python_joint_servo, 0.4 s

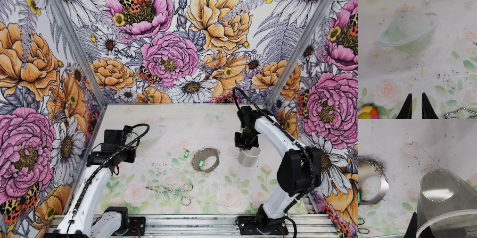R joints 9 100 84 -75 0 20, 307 -253 130, -1 0 -100, -19 -98 0, 5. L joints -2 58 50 -44 5 8, 274 278 175, 60 -11 -79, -20 -98 -1, 14. Camera -138 58 886, 65 0 -76, 0 -100 0
right.servo_j([0.159, 1.744, 1.461, -1.311, -0.004, 0.349])
right.gripper.move(0.005)
left.servo_j([-0.034, 1.016, 0.865, -0.770, 0.087, 0.133])
left.gripper.move(0.014)

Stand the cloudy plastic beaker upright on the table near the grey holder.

right.servo_j([0.179, 1.791, 1.464, -1.259, -0.002, 0.374])
right.gripper.move(0.000)
left.servo_j([-0.034, 1.025, 0.867, -0.770, 0.090, 0.133])
left.gripper.move(0.015)
